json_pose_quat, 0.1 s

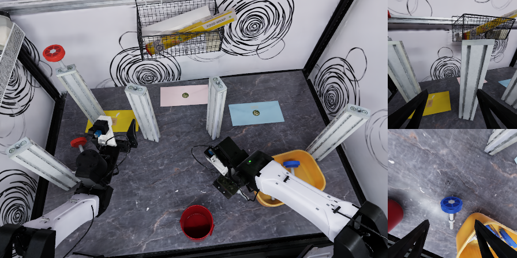R 270 -107 96, 25 8 -96, 71 -69 13, 80. L 412 242 229, 99 -14 2, -14 -99 -2, 89. Camera 15 4 865, 50 1 -87, -1 -100 -1
{"right": {"position": [0.270, -0.107, 0.096], "rotation": [0.014, 0.910, 0.391, 0.134], "gripper": 0.080}, "left": {"position": [0.412, 0.242, 0.229], "rotation": [0.045, 0.697, -0.057, 0.713], "gripper": 0.089}}

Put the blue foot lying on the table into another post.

{"left": {"position": [0.404, 0.224, 0.231], "rotation": [0.075, 0.696, -0.081, 0.709], "gripper": 0.090}}
